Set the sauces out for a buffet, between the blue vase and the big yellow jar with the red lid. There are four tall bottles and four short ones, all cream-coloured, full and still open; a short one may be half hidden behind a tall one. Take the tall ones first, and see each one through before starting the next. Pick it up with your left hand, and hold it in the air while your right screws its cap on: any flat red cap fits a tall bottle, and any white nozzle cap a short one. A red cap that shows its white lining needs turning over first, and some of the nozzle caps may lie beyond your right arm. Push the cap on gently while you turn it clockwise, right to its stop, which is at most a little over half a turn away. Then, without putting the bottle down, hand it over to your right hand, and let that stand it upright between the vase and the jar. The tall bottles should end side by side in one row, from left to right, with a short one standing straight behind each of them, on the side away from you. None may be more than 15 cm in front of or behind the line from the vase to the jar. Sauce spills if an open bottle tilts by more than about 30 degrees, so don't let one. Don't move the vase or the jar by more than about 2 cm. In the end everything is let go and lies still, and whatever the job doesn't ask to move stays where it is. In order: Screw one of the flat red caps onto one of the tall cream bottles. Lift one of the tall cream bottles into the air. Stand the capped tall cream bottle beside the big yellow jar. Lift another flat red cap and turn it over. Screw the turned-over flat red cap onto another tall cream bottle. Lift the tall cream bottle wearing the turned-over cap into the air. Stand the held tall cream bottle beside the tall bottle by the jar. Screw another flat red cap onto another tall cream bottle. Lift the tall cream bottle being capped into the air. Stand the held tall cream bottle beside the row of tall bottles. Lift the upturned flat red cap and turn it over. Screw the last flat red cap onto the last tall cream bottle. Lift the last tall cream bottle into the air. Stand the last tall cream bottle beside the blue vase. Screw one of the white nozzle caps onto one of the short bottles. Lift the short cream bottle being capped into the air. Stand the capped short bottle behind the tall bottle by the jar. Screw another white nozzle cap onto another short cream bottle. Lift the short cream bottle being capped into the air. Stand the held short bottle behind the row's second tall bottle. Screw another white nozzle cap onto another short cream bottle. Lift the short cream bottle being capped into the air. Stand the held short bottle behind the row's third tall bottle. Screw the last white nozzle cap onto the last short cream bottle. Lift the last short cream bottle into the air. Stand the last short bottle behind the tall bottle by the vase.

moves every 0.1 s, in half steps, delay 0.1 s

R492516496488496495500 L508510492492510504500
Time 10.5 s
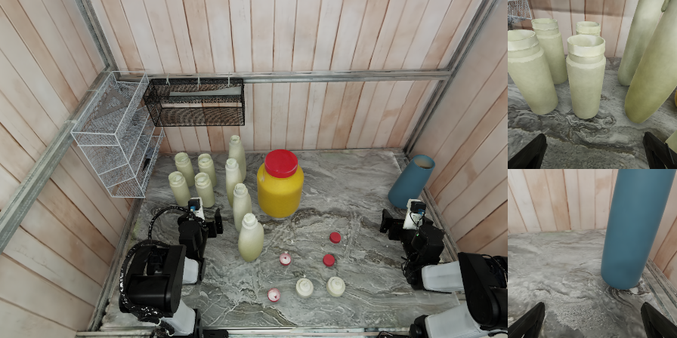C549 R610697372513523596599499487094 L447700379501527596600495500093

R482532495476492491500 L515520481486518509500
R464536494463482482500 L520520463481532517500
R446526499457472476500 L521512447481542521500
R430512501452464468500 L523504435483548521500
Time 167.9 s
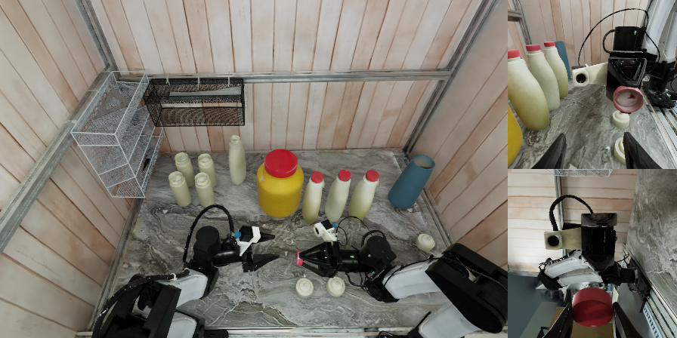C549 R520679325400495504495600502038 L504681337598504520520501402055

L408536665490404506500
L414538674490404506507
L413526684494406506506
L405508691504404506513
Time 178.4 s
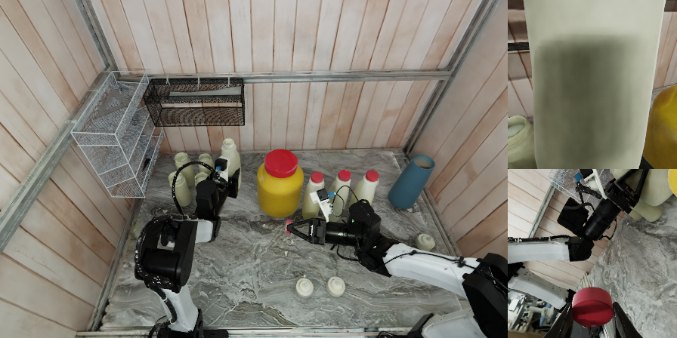C549 R514669345404514524525581552037 L472676404533505594594504467046

R519476559567510435490 L530516340513560517490
R528474551569504431490 L553536347507572518490
R534470544569498429490 L577548352503580518490
R544470536566492425490 L608552365497588518490
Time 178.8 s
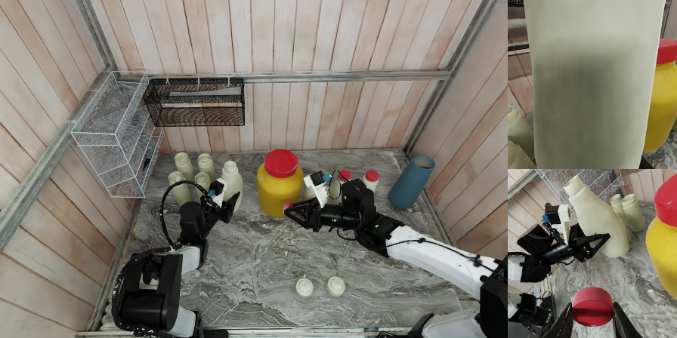C549 R515662356413532537549544575037 L475678379558508581580511442046

R549472530566488421490 L626558370493592516490
R553476521562480417490 L638562373489594515490
R555480515560476415490 L640566375485594513490
R554488507556468413490 L639562383485594513490
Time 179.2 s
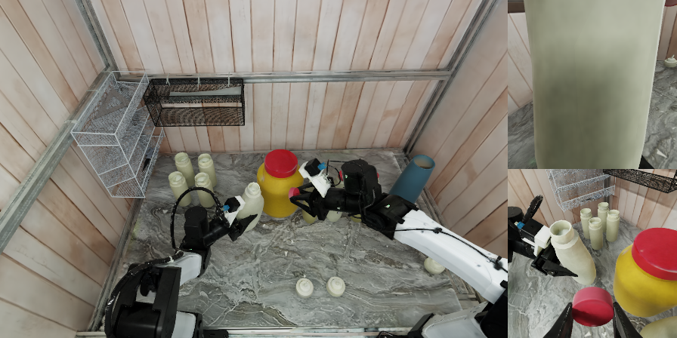C549 R520651361424546546550497587037 L494683362585515551549514414046

R554496499552464409490 L635552395486592511490
R551500488548456410490 L626542418490582510490
R549500480546450410490 L615540428490572510490
R546504466542440410490 L597542439488560511490
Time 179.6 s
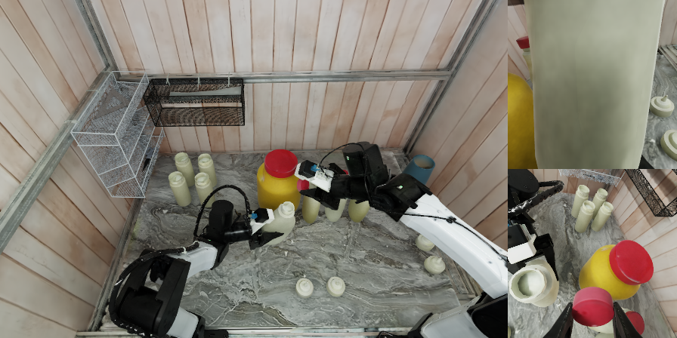C549 R525646362435559548529460587037 L513685352596521520517517403046

R540508458538434410490 L584544446488550511490
R535516446532426410490 L566544453486542509490
R535522440526422411490 L556544457486536507490
R539530436520418413490 L538540464486528505490
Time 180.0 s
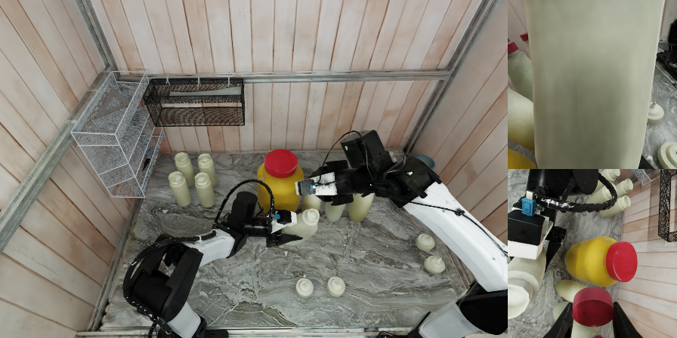C549 R529642358447572545482439577037 L526684349597525503498522402046

R543534432516414413490 L527538469488524505490
R543538430510416419490 L513538471486520503490
R543538430506420424490 L509538476484518503490
R539540436499434438490 L507540476482516503490
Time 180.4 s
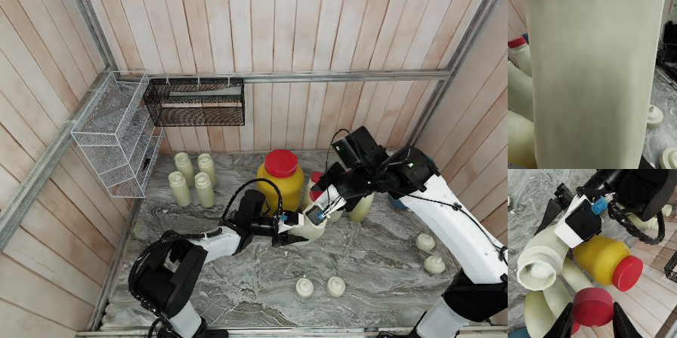C549 R532643349462586535429449548037 L530684348597525500493524403046

R537542444494446448490 L507540476482516503490
R534540456488464461490 L505540474482516503490
R527536469489478473490 L505540474482516503490
R519528477489488481490 L505536474482516503490
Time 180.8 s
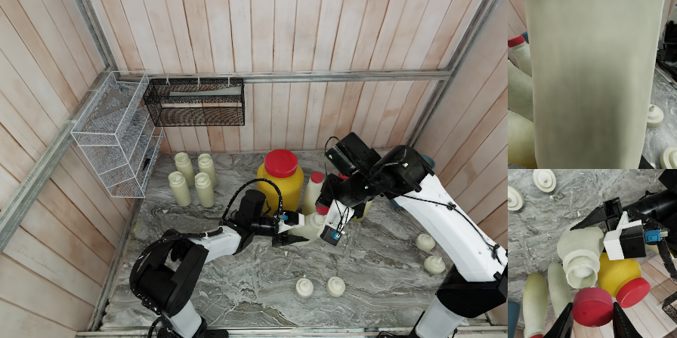C549 R536647344472592527412464532037 L530686348596526499493522403046

R515522481491494486490 L503524474486514501490
R513520481491496488490 L503506474492514498490
R511520483490496490490 L501492478496512494490
R511518483490498490490 L501490482498512494490
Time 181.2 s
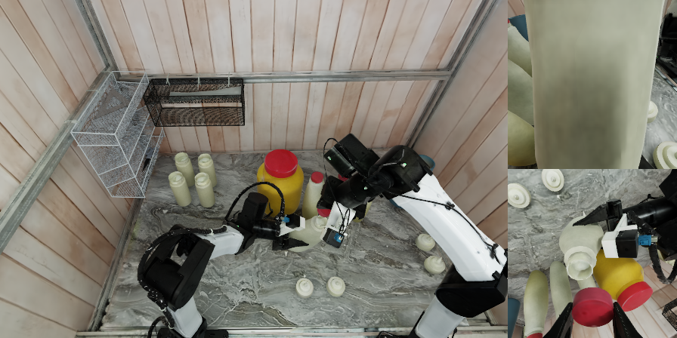C549 R536648344473592527411465530037 L530690347596529495490517402046

R511518483490498490490 L499492488498508496490
R509516486492498492490 L500494494
R506514490494498494490
R502510494496500496490
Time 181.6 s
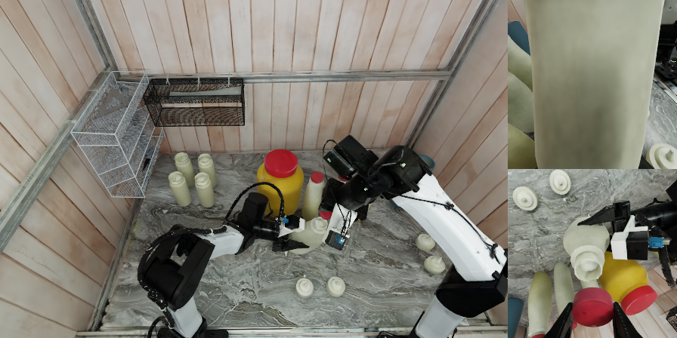C549 R537649342476594524410469530037 L531689344596526490486516402046

R500504498
hold
hold
hold
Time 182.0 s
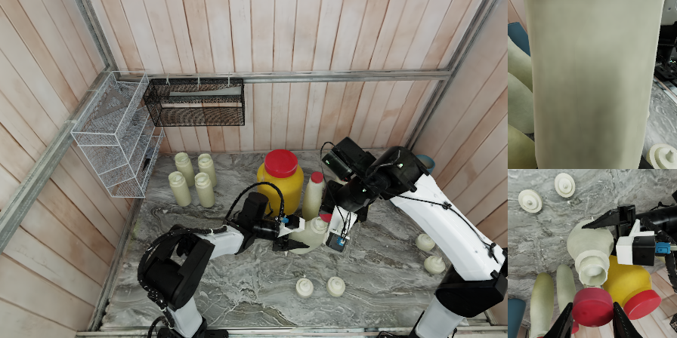C549 R537650341477595523409470530038 L531689345596526490486516402046

hold
R494502492500500500490
R489508483498500498490
R487518483
R489524488496502496490
R494526502496504496490
R492522510498504498490
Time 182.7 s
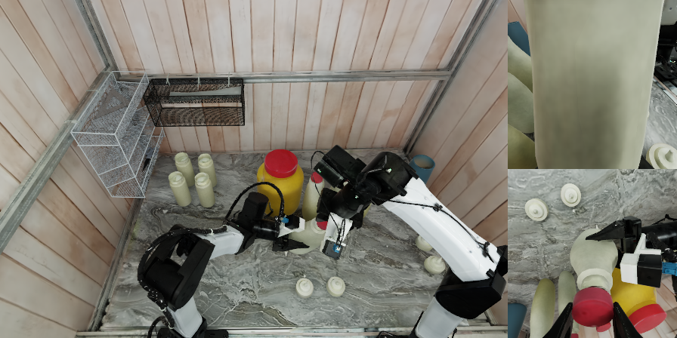C549 R536654338480596518408475530038 L531689344596526490486516402046

R489528513
R489532513
R492532510
R492528506 L502494502
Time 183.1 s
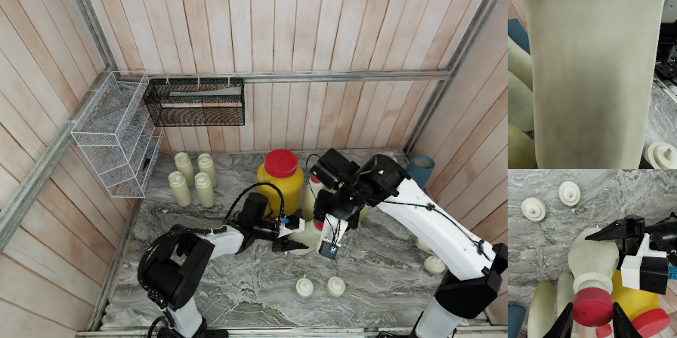C549 R535658340481596519408476530038 L530690344595529491486515402046

R492526504496502500490 L504488502504500494490
R490528504 L504486500504502494490
R490530502 L504484500504502494490
R490530502484546509490 L506484500504502494490
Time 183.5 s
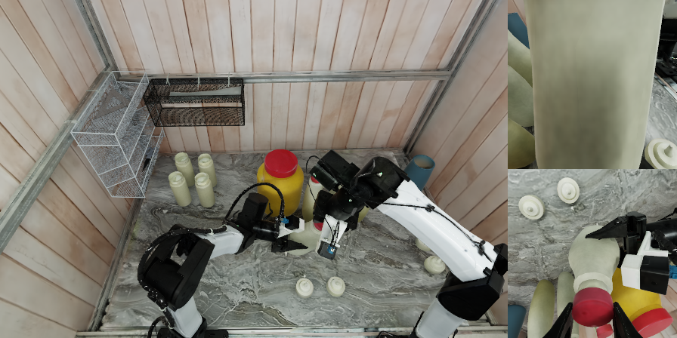C549 R535659340481596520408475531038 L530691345595529492487514402046

R490526500475590517490 L506482498506502492490
R490524500467626526490 L506482500506502492490
R492522498461644530490 L506482500508504492490
R490522496459654532490 L506482500510504492490
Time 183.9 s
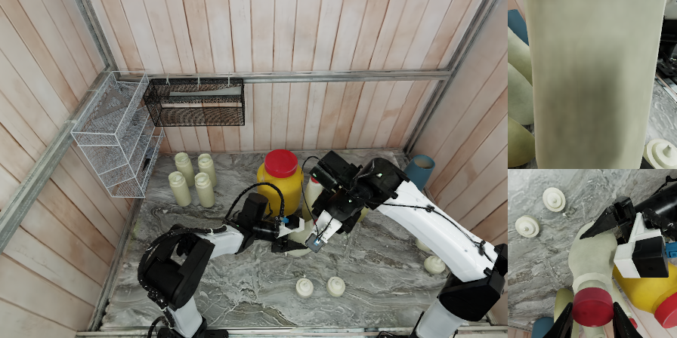C549 R535659341481596522435471571038 L530691345595530492488512401046

R490522496458660534490 L506482500510504492490
R490522496458662534490 L506482500512504491490
R490522496458664534490 L506482502512504491490
R490520496458666536490 L506482502514504491490
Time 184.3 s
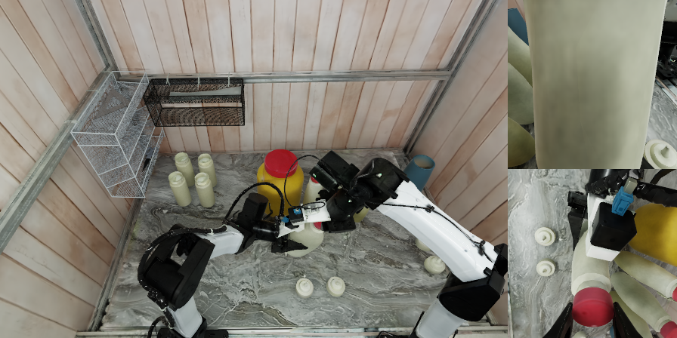C549 R535659341481596521497478597038 L530691345595530491488510401046

R490520496458666536490 L506482502514504491490
R490516496460664536490 L504484502514504491490
R492516498460664536490 L504484504514502491490
R492514500462666534490 L504484504512502493490
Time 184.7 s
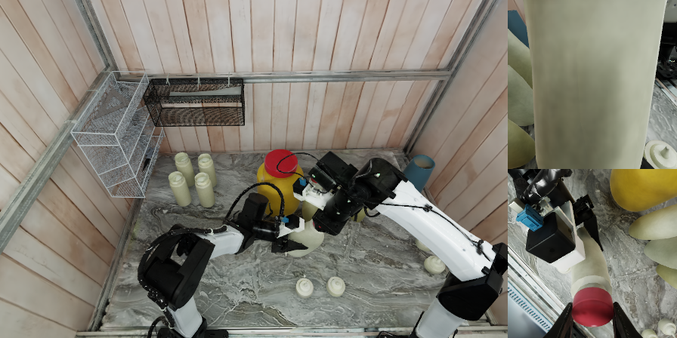C549 R535660340481596519569499572038 L530691344595529491487512402046

R494512504463668532490 L502488504510500494490
R496512506463668532490 L502488506510500494490
R496512506463670532490 L502488506508500496490
R498508508463670530490 L502488506508498496490
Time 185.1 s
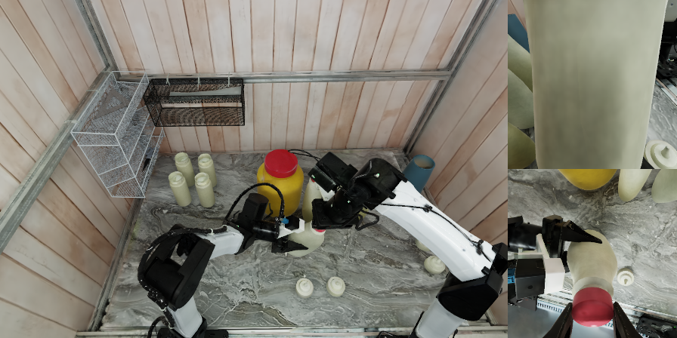C549 R534660339479596517598520503038 L530691344595528490486513402046

R500504508463670530490 L504486508506498496490
R500506510465670530490 L502486510506498496490
R500500500500500500490 L503488520512494495490
R500500500500500500490 L502486532520490495490
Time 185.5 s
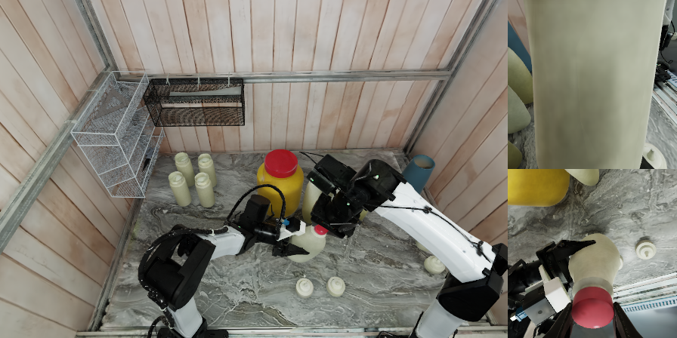C549 R534660337482597516581524447037 L531691340595527483481506402046

R498500502502492500490 L502486534522488495490
L501486528518492495490
L503488522516494495490
L503488518514494495490
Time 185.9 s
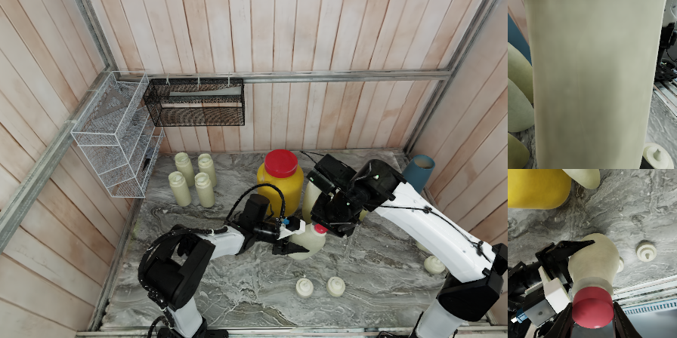C549 R534660338482597518584525452037 L531690342595527487483510402046

R502502496 L503488516514496495490
R502502494 L503488514512496495490
R502502494 L503490512512496495490
R500502492 L505488512512496495490
R500502492 L503490512510498496490
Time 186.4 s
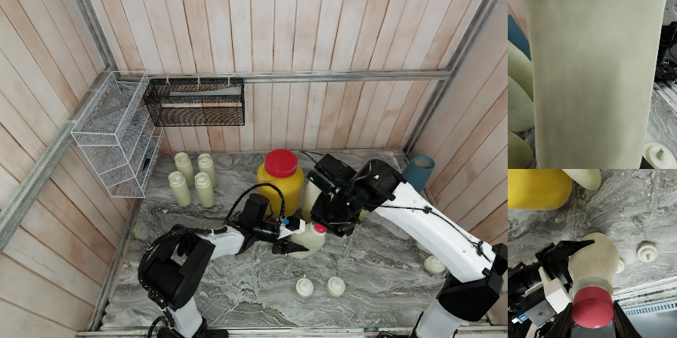C549 R534660338482596519584525452037 L531690343595527488484511402046

R500502492 L502490510510498496490
R498502494 L502490510510498496490
R496492496500500504490 L500506510504496502490
R494484500502500508490 L496524508500492506490
R494484500502502508516 L496522508500492506490
R494484500504502508516 L496522508500492506490
R494484500502502508515 L496522508500494506490
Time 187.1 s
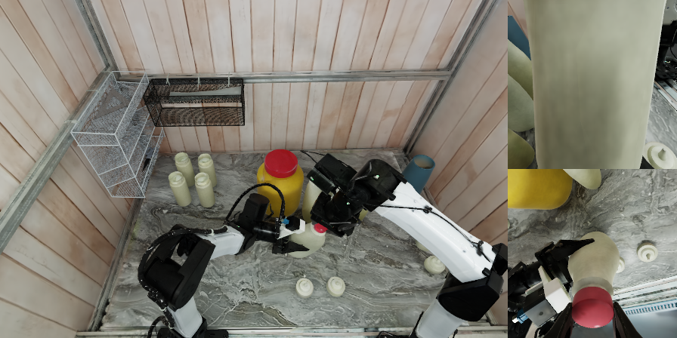C549 R534660337480597515583525450051 L530691344595529491487514402046

R497484512510500504500 L498518496
R501484518514500501500 L501514484492504500490
R501482520516500501500 L503514480492506500490
R503458518520490505538 L507488480485516489490
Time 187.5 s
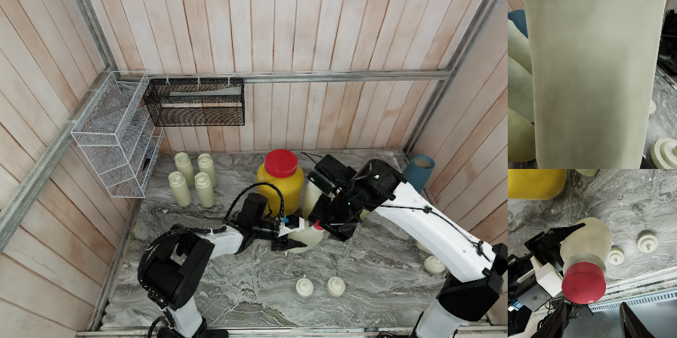C549 R533660335479597513583525449052 L529692347595531496490515402046

R503436514525480511538 L515460479479528479490
R503416516537450514520 L525422485474540465490
R509414514545422512500 L536392494470550455490
R511426516552402507500 L532406502476542463490
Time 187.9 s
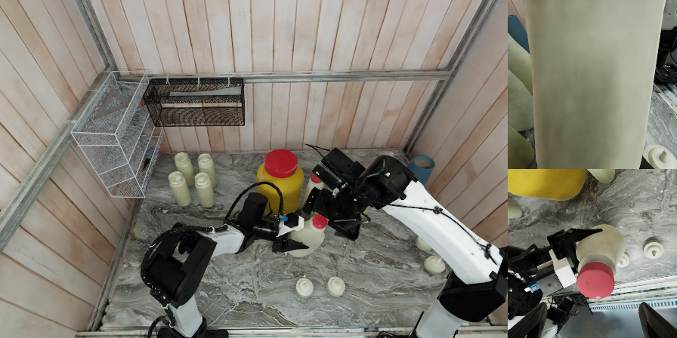C549 R533653337473594519587533462089 L531688344596523485483507402046

R505436516556388505500 L518432503483532475490
R497450518562382503500 L506464496487520489490
R491460522564380501500 L502492496486514497490
R487470525568378497500 L504508502486508503490
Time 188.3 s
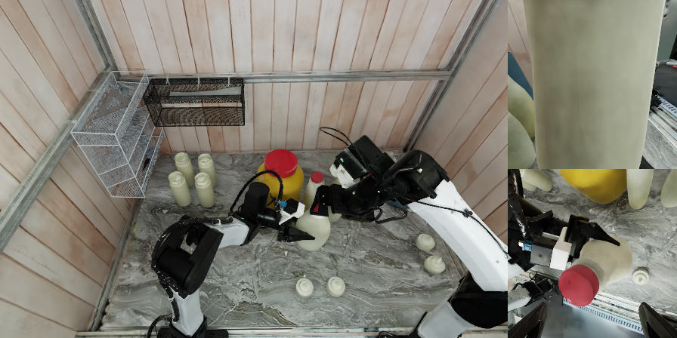C549 R536645339459588523591536522089 L534676344595506470470506405046

R483474527572378497500 L504514510488502505490
R485482525570386497500 L507516514488500505490
R487484523568394499500 L507514514490498504490
R489482519560412499500 L505508512494496504490
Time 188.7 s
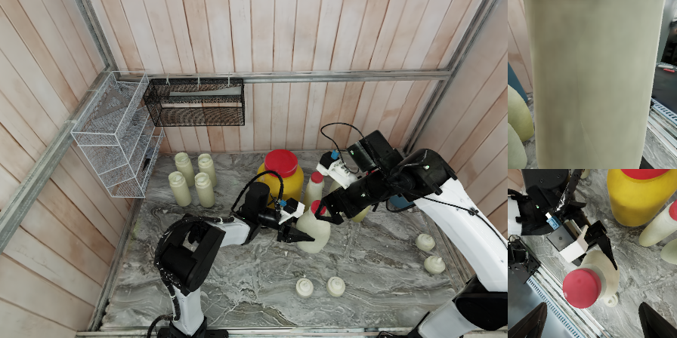C549 R537645343452585522570523567089 L534678344594506468467503406046

R489482515552426502500 L502500508
R488482509538448502500 L500496506
R490484506528464505500 L500498504
R490482504518478505500
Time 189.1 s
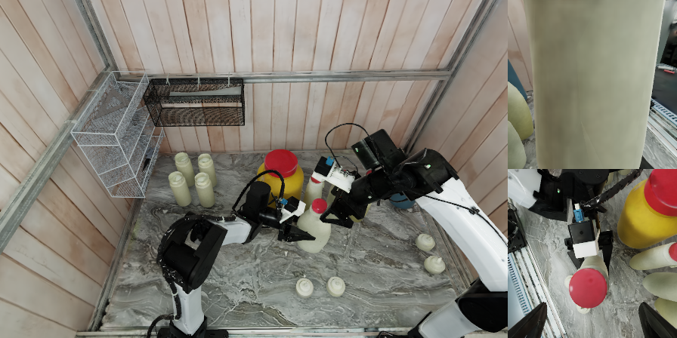C549 R537645344447582521545506589089 L535678345594506468468501405046

R492484504514486507500
R492484502510490508500
R492484504508492508500
R494486502506496508500 L500496500
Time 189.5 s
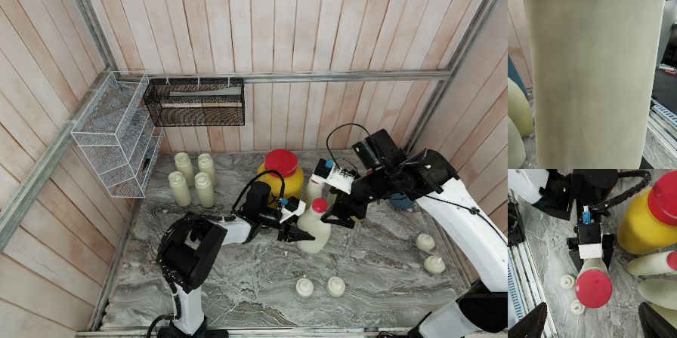C549 R537645345446581521539502592089 L535679345595507469469499405046

R496490502504498506500 L500494498
R496492500 L498494496
L498494496
L498494496
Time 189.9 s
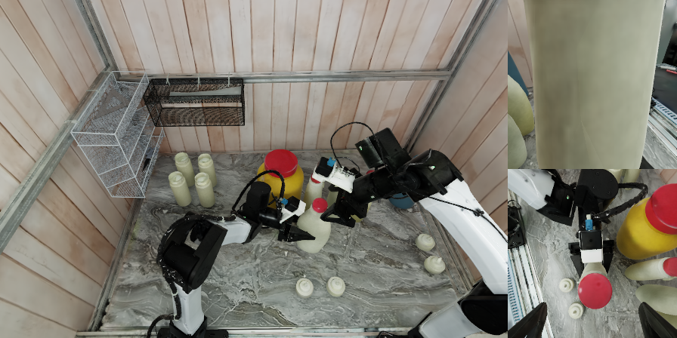C549 R536643345443579522538501593089 L535679345595507469469500405046

L498494496
L498494496
R496506506502500500500 L498494496
R491510512504500502500 L498494496
R485530517 L500496496
R481544517506500502500
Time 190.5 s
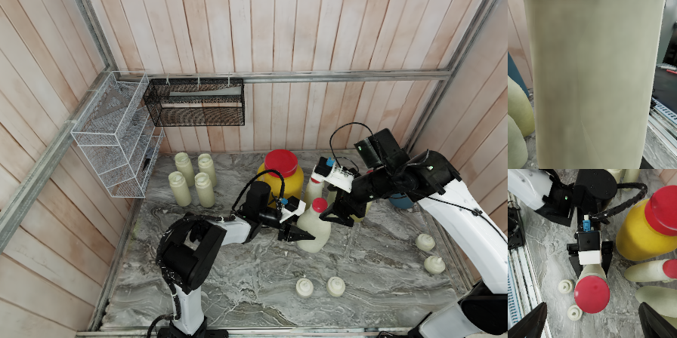C549 R535645346443579523538501593089 L535678345595507469469501405046

R479554513504500500500
R479554513
R479544511
R482538509506502500500
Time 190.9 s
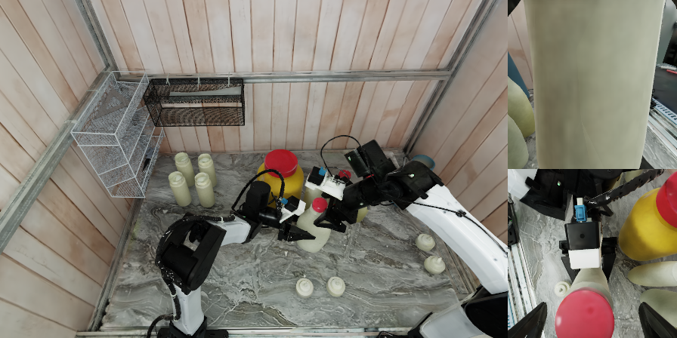C549 R533656347443580521537502593089 L535678345595507469469501405046

R486522507
R492512504504502500500
R496504504
hold
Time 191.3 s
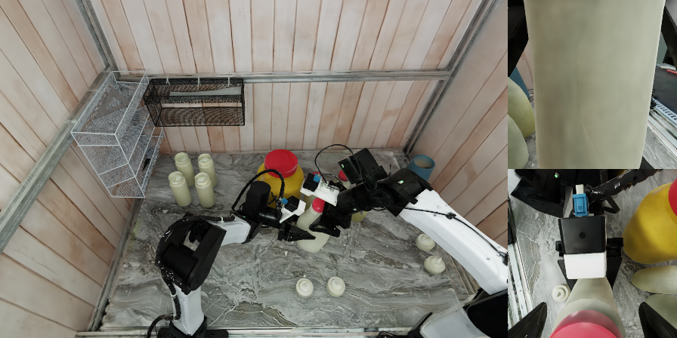C549 R531659347443579521536502593089 L535678345595507469469501405046

hold
hold
hold
hold
hold
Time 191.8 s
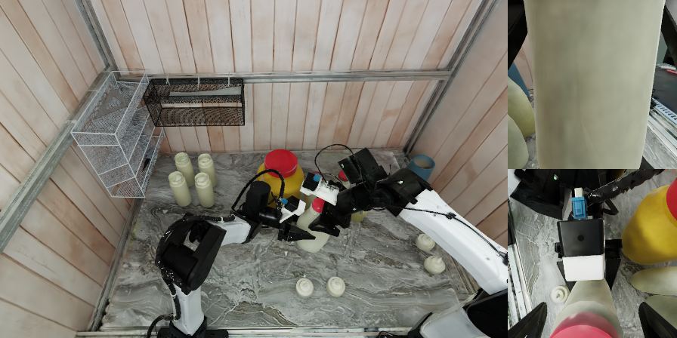C549 R531659348443579521536501593089 L535678345595507469469501405046

hold
hold
hold
hold
